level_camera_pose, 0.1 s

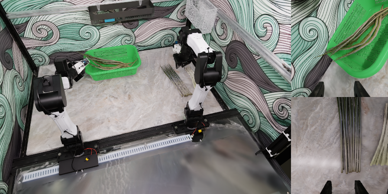R 203 746 888, -8 97 21, 94 0 35, 32. L -379 750 887, 18 33 93, 63 69 -37, 41. Camera 929, 0 75 66, 100 0 0
R551687472492597521594500535032 L405687472518533593563569463041

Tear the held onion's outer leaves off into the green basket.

L405684468527523594570563465042
